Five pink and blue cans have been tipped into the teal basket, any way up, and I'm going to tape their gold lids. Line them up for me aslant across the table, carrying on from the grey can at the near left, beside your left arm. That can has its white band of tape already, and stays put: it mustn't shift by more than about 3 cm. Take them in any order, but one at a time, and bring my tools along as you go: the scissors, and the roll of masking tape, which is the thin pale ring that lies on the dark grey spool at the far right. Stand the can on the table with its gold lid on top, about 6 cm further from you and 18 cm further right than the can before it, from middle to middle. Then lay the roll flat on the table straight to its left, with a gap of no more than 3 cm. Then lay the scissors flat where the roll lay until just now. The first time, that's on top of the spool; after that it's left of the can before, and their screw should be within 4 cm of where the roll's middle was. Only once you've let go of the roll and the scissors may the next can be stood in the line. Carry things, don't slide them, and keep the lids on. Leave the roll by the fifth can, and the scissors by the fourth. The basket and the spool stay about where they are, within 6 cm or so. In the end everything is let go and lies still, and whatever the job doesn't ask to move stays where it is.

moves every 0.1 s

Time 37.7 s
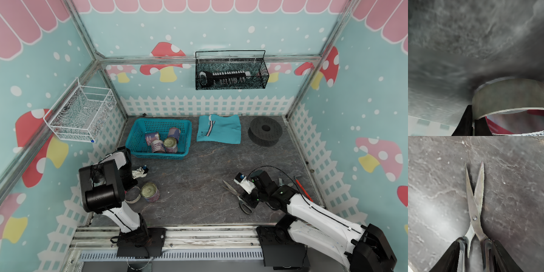C552 R551707325462587533566500575035 L406718333479596479572501431004

hold
hold
R499506500500499500507 L499499501500500501527
R497511502500499500507 L499499501500500501527
R495515504 L499499501500500501519
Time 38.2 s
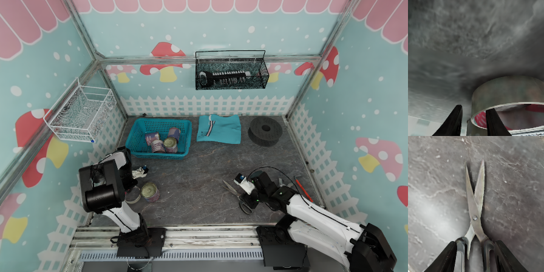C552 R551709325462587533566500575041 L406718333479596479572501431030

R492515506
R490514508 L502489503
R490513509 L504480505
R492506509502501502500 L504479506
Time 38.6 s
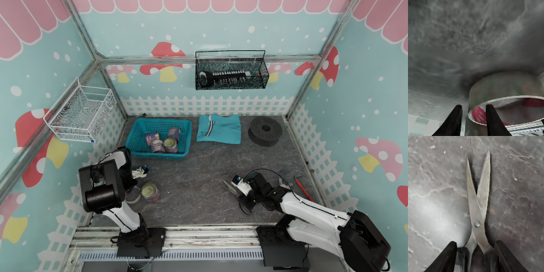C552 R549715325463588531566501576041 L406716332480595477572499431030

R493505509502501502500 L504475509
R493506509 L505476508
R494508507 L505476507
R495507505 L504479507
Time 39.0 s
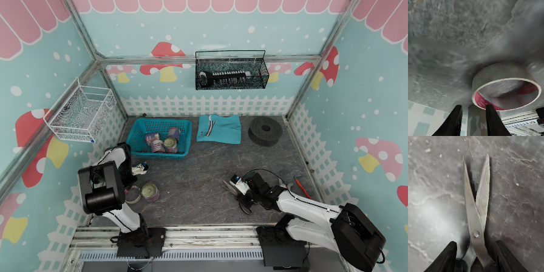C552 R548717327463587532566501575041 L407711334479595477572499431030

R495505505 L504482505
R496505505 L503483505
R497506504 L503484506
R497507504 L503483507503499501500
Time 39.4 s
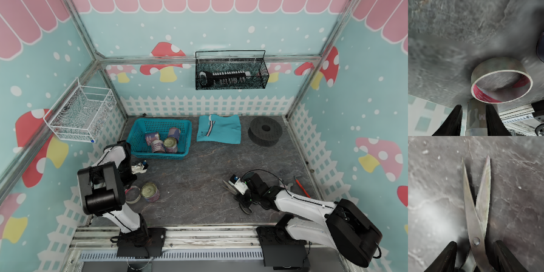C552 R547719328462587532566501575041 L408708334480595476572498431030

R497506504 L503483507503500501500
R497506504 L503484507503500501500
R498504503 L503487506503500501500
R498502502 L503490506503499501500
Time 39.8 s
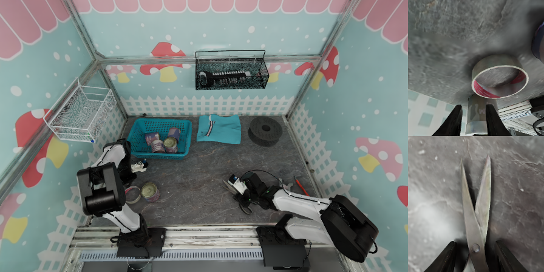C552 R546720329462587533566501575041 L408706334480595476572498431030

R499502501 L502491506503499501500
R500502501 L502492506504499501500
R501502500 L501492507504500501500
R501503500 L501493507504500501500
